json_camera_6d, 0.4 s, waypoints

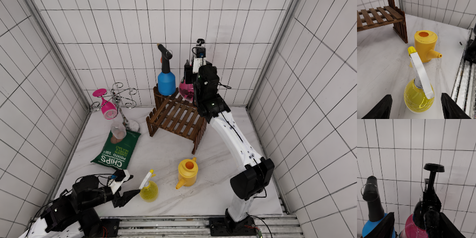R 69 -232 697, -10 -83 55, 100 -9 4, 59. L -185 268 699, 77 -9 63, 53 63 -56, 65. Camera 887, 0 -65 -76
{"right": {"position": [0.069, -0.232, 0.697], "rotation": [-0.016, -0.550, -0.835, 0.995, -0.089, 0.040], "gripper": 0.059}, "left": {"position": [-0.185, 0.268, 0.699], "rotation": [0.352, -0.769, -0.533, 0.532, 0.633, -0.562], "gripper": 0.065}}

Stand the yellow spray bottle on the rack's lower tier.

{"right": {"position": [0.079, -0.179, 0.660], "rotation": [0.002, -0.527, -0.850, 0.997, -0.068, 0.045], "gripper": 0.060}, "left": {"position": [-0.165, 0.274, 0.716], "rotation": [0.332, -0.750, -0.572, 0.535, 0.649, -0.541], "gripper": 0.064}}
